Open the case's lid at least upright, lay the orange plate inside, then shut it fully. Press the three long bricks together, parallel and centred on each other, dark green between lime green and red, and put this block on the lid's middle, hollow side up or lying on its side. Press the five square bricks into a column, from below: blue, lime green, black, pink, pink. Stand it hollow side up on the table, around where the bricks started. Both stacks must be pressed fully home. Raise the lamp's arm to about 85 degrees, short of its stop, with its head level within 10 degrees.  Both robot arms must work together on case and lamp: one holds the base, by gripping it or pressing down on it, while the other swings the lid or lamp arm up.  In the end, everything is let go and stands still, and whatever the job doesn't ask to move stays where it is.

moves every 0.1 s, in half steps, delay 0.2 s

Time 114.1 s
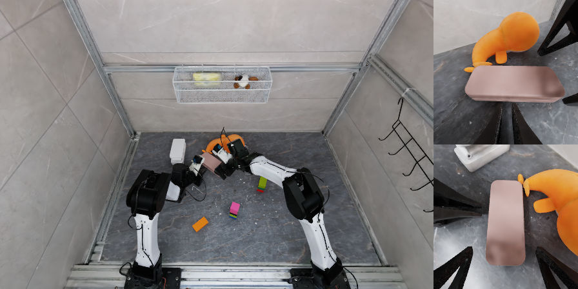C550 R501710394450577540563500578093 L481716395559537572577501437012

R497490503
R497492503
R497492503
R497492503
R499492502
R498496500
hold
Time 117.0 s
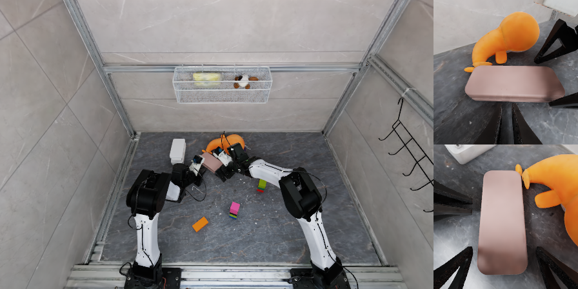C550 R502716394451576542565499576093 L481716395559537572577501437012

hold
R498498500500500502469
R498498500500500502469
R498498500500500502483
R500498500500500500495
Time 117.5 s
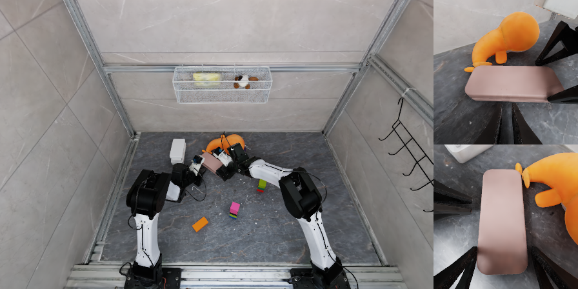C550 R502716394451576542565500576068 L481716395559537572577501437012

R500498500500500500495
R500498500500500500495
R500496502491498506505
R500492502485498514500
R500488500473496523500
R499484502464496531500
R500484502457496535500
R500484502456496538500
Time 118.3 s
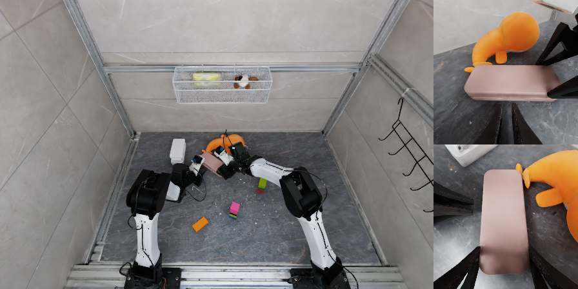C550 R502715395444575534565514575068 L481716395559537572577501437012

R498484499457496535500
R497484497461494534500
R494488493471494524500
R491490490481494517500
R491492488490494509500
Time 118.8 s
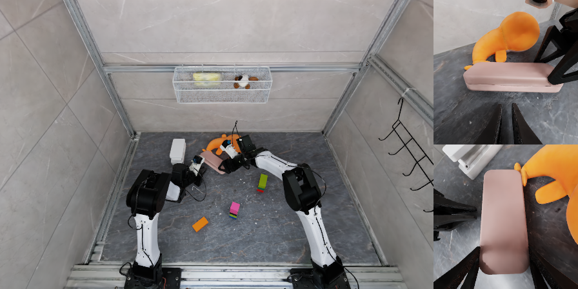C550 R504714397431570520560540569068 L481716395559537572577501437012

R491492490491496506500
R491492490493496506500
R493492489493496506500
R494494491495496505500
R497496495
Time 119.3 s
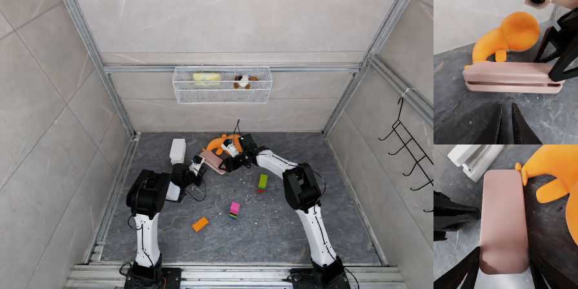C550 R503713396429568517559544568068 L481716395559537572577501437012

hold
hold
hold
L509496510
L517496520498502500500
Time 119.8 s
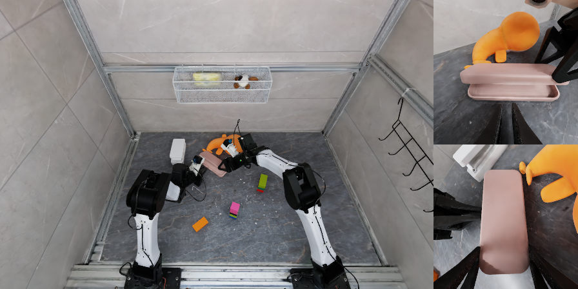C550 R503713396428568516558545568068 L481716395558537572578501437012

L526494529
L531494534
L527498526
L521504520
L513508511
L508508508
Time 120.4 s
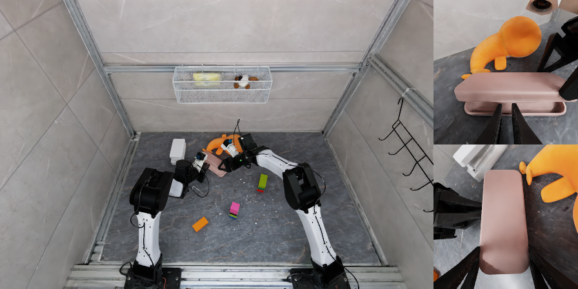C550 R503713396428568516558545568068 L485715400559536572577502436012

L507518502494500499500
L506526499492500500500
L503530495488500501500
L502538491484500502500
L501544487482500502500
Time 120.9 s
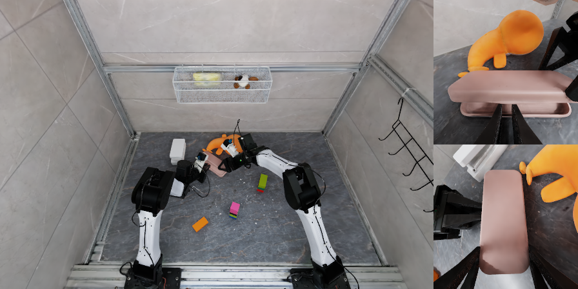C550 R503713396428568516558545568068 L485717400559537572577502436012

L501544487482500502500
L501550485480500503500
L500554484476500504500
L497560480474498504500
L497566478472498505500
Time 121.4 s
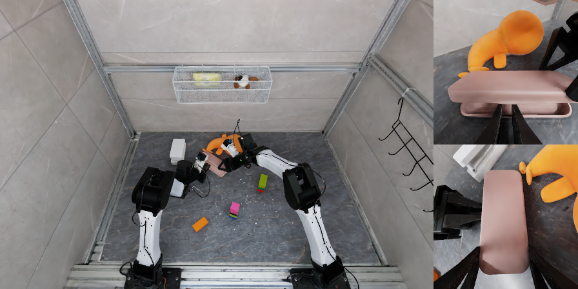C550 R503713396428568516558545568068 L485717400559537572577502436012

L496570476470498505500
L496570476470498505500
L498570476470498505500
L498570476470500505500
L498570474470500505500
L498568476470500505500
L496570476470498505500
L496570476471498507500
L496570476471498507500
R500500500500498500526 L498570476470500505500
R500500498500498500526 L498570474470500505500
R500502500500500498516 L498570474470500505500
L496570476470498505500
R503500503 L496568476471498507500
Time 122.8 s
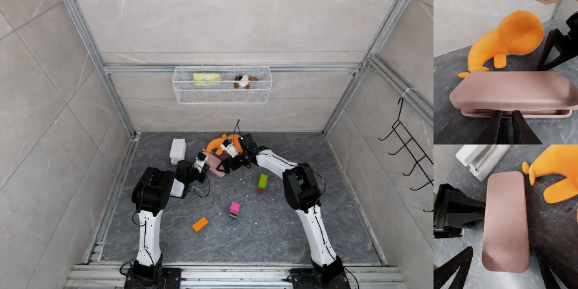C550 R502713395428567514556545569093 L485717400559537572577502436012

R503500505 L496570476471498507500
R501496504510504491500 L498570474470500505500
R501492504523504484500 L498570474470500505500
R501490504532504478500 L498568476470500505500
R498482500539504476500 L498570476470498505500
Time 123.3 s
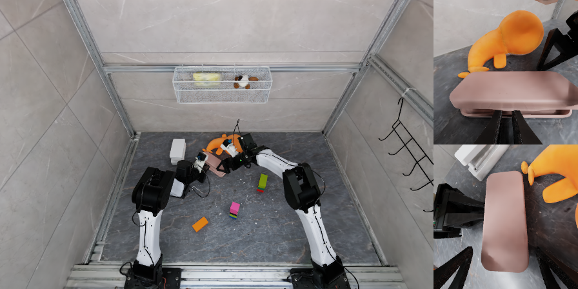C550 R503715396431570517559541570093 L485717400559537572577502436012

R495468505548502476500 L496570476471498507500
R497464511552502477500 L496570476471498507500
R498470517554502477500 L498568474470500505500
R499476521554504477500 L498570474470500505500
R507466527544504485500 L498570476470500505500
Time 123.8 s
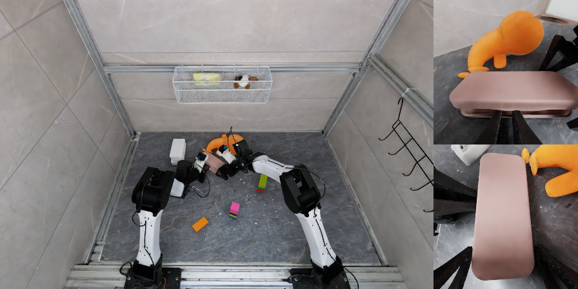C550 R502719393442576529563519576093 L485717400559537572577502436012

R512454534533504492500 L498570476470498505500
R517438535522504499500 L496570476471498507500
R516428531517504502500 L496570476470498505500
R519416536515504503500 L498570474470500505500
R522406540515504503500 L498570474470500505500
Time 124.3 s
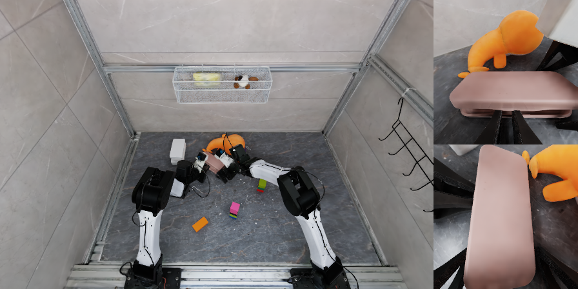C550 R503721395448576538563504578093 L485717400559537572577502436012

R526404541513504503500 L498570474470500505500
R529406542514504505500 L498570474470498505500
R535412543512504505500 L496566476473498507500
R539416548513504503500 L496566474473500507500
R543426549513506501500 L498566474473500507500
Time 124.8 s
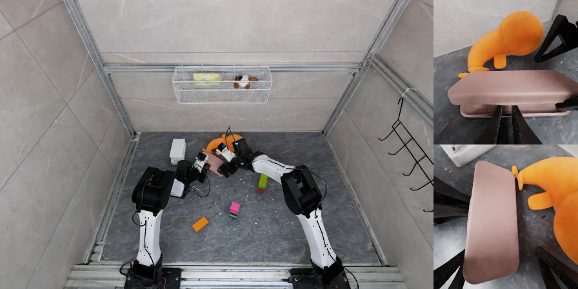C550 R505713400446575538562504579093 L485717401559537572577501436012

R545436549513506501500 L498566474473500507500
R541456541508506500500 L498566474473500507500
R535468533506502499500 L498566474473500507500
R526478529 L498566474473500507500
R522492523 L498566474473500507500
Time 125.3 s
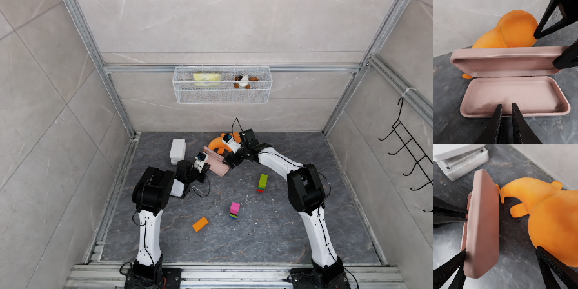C550 R512705408447573543564501577093 L485717401559537572577501436012

R515494511 L498566474473500507500
R511486503 L498566474473500507500
R506466499 L498566474473500507500
R504450501 L498566474473500507500
R506460501 L498566474473500507500
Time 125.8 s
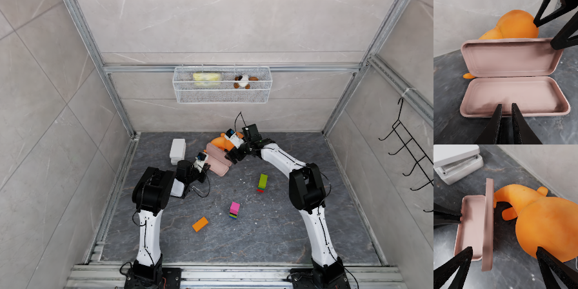C550 R514701411447573544564499577093 L485717401559537572577501436012

R506476499 L498566474473500507500
R507492496 L496566474473500507500
R507494496 L498566474473500507500
R506492499 L498566474473500507500
R504490501 L498566474473500507500
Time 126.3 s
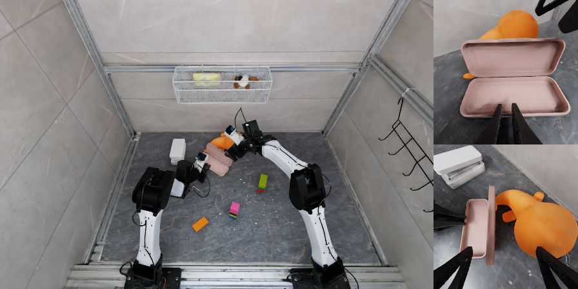C550 R514698411448573543563500577093 L485717401559537572577501436012

R504490501 L498566474473500507500
R504490501 L498566474473500507500
R502492500 L498566474473500507500
R502492500 L496566474473500507500
R500492498 L498566474473500507500
R500492498 L498566474473500507500
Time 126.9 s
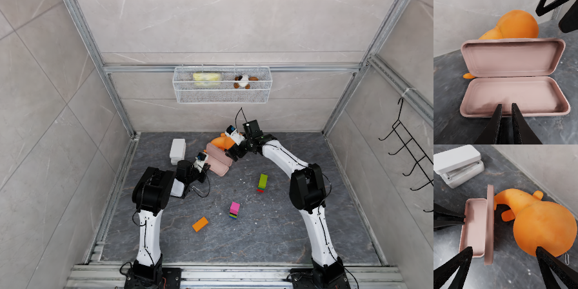C550 R515698411448573543564500577093 L485717401559537572577501436012

R500492498 L498566474473500507500
R500492498 L498566474473500507500
R500490500 L498566474473500507500
R498488500 L498566474473500507500
R499486502 L496566474473500507500
R499488502 L498566474473500507500
R499492502 L498566474473500507500
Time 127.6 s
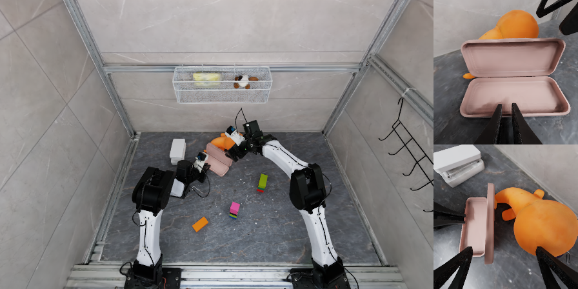C550 R515697411448573543564500577093 L485717401559537572577501436012

R499496502 L498566474473500507500
L498566474473500507500
L498566474473500507500
R515486509500504500500 L500544482478500503500
R529476516500508500500 L502524489486500501500
R554476528500512500500 L505506495492502500500
R575480539500516500500 L506488501498502499500
R562490528500514500500 L505488503
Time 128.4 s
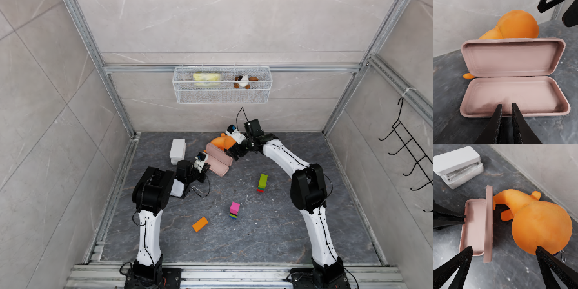C550 R517695413448573545565500576093 L485717401559537572577501436012

R551506523500512500500 L498462490
R537518516500508500500 L488438478493500498500
R522520507 L488438478493500498500
R511518503 L491436463491486496500
R507510502 L496446450487474497500
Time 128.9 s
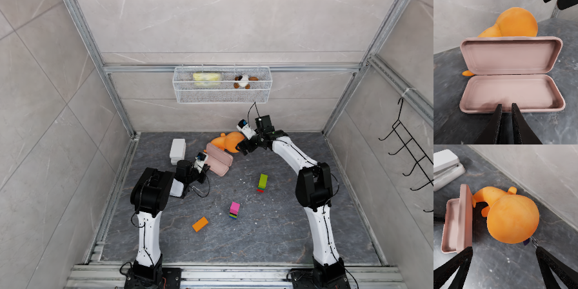C550 R528696418452573549571500570093 L484714397558540571577499437012

R505506503 L490464433479462497500
R504506501 L496464431479458497500
R504508501 L488466435479452497540
R504508499 L480474435479448497540
R502506500 L478478433477446497540
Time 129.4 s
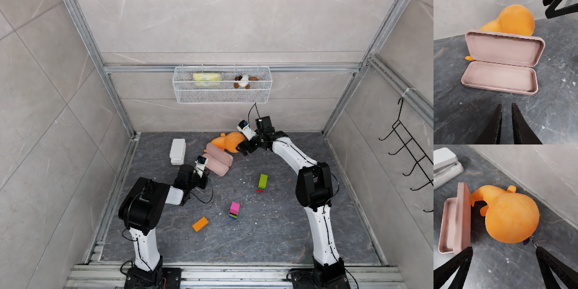C550 R529696418452572549571499570093 L485711383543552574588491454041

R502504500 L475482432477446497530
L473484430477444497520
L470486427475444498506
L467490424473442498500
L464494420473442500500
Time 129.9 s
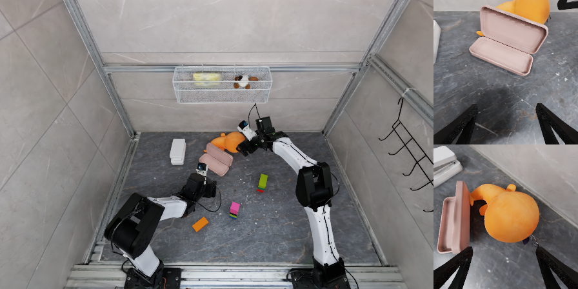C550 R529696418452573549571499570093 L485710368523564574597487482081

L464492420473442500500
L467488422475442500500
L469478425477442499500
L469476423478440501500
L466478418478440501500
